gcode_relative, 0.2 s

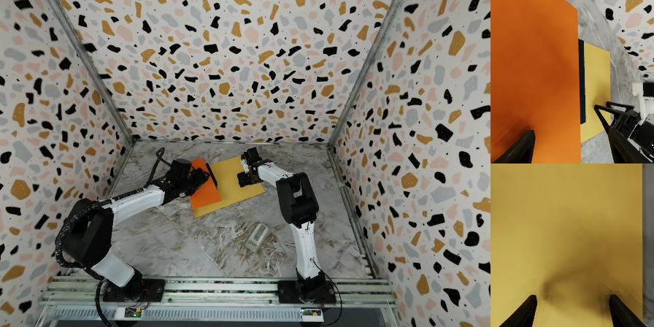R 472 -91 20, 36 25 -90, 38 -92 -10, 69. L 402 106 118, 65 -35 -68, 32 -69 65, 71. Camera -125 -69 879, 63 -1 -77, 0 -100 2

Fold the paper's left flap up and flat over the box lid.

T1 G91 G1 X8.6 Y-15.9 Z9.1 A0.2 B-0.4 C0.1 S70.4
T2 G91 G1 X-14.6 Y4.8 Z-28.5 A2.4 B5.0 C-0.1 S70.3
